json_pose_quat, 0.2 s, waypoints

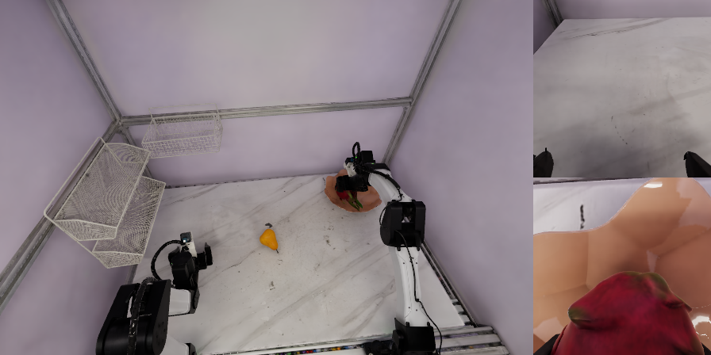R 606 -324 58, 47 16 -87, 6 -99 -15, 81. L 366 332 69, 90 15 -42, 12 -99 -8, 93. Camera -79 64 869, 70 -3 -72, -8 -100 -3
{"right": {"position": [0.606, -0.324, 0.058], "rotation": [0.080, -0.966, -0.011, -0.245], "gripper": 0.081}, "left": {"position": [0.366, 0.332, 0.069], "rotation": [0.068, -0.841, -0.029, -0.536], "gripper": 0.093}}

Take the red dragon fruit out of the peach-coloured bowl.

{"right": {"position": [0.607, -0.324, 0.055], "rotation": [0.080, -0.967, -0.010, -0.241], "gripper": 0.063}}
